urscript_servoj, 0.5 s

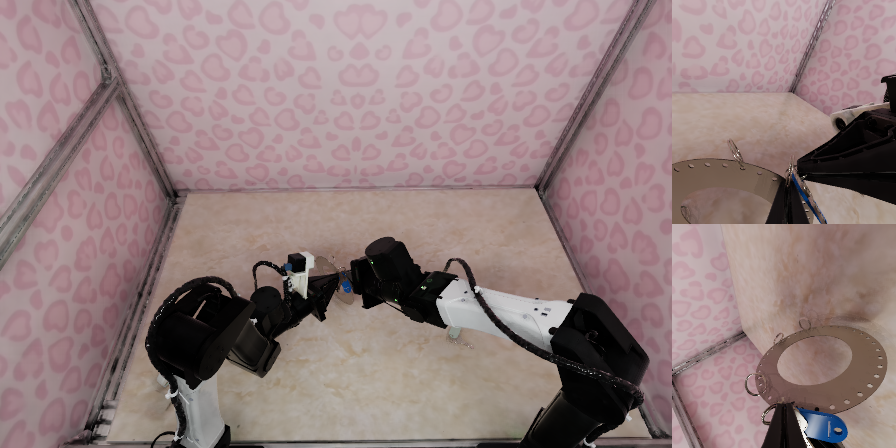R joints 46 97 62 -3 4 111, 344 31 154, 60 53 -60, -64 -14 -76, 2. L joints -25 108 24 84 26 -22, 341 63 138, 63 -78 -1, -72 -58 38, 2. Camera -123 56 879, 64 1 -77, -1 -100 -1
servoj([0.7969, 1.6846, 1.0897, -0.0512, 0.0662, 1.9379]) # right
rq_move(251) # right
servoj([-0.4377, 1.8771, 0.4111, 1.4644, 0.4579, -0.3776]) # left
rq_move(250) # left

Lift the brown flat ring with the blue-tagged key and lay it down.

servoj([0.7989, 1.6835, 1.0899, -0.0335, 0.0958, 1.9458]) # right
rq_move(255) # right
servoj([-0.4368, 1.8775, 0.4032, 1.5062, 0.4504, -0.3728]) # left
rq_move(255) # left
